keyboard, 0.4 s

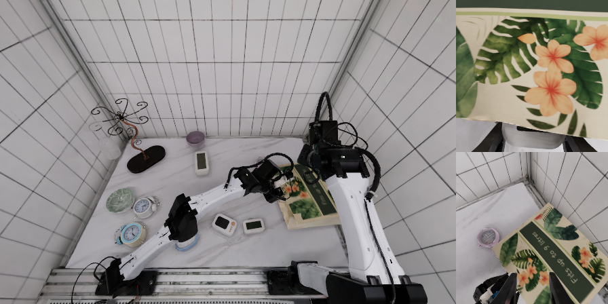R 303 485 383, 35 72 60, 87 0 -50, 33. L 224 712 374, 67 72 14, 29 -8 -95, 53. Camera 800, 0 76 65, 100 0 0

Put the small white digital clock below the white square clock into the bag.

R> x1 L> r2 w1 x18
